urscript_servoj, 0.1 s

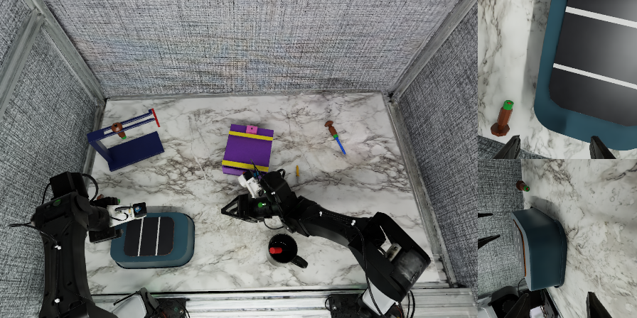R joints 42 107 53 19 -41 61, 264 75 81, 1 89 -45, 5 -45 -89, 45. L joints 25 77 62 -67 9 102, 231 386 126, 17 -8 -98, -96 -22 -15, 57. Camera 32 49 914, 44 -1 -90, -2 -100 0
servoj([0.7287, 1.8726, 0.9199, 0.3244, -0.7176, 1.0708]) # right
rq_move(133) # right
servoj([0.4406, 1.3503, 1.0853, -1.1742, 0.1535, 1.7812]) # left
rq_move(99) # left

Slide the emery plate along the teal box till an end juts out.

servoj([0.7765, 1.9758, 0.9982, 0.4629, -0.7982, 1.1877]) # right
rq_move(147) # right
servoj([0.4406, 1.3532, 1.1155, -1.2793, 0.0768, 1.9107]) # left
rq_move(100) # left
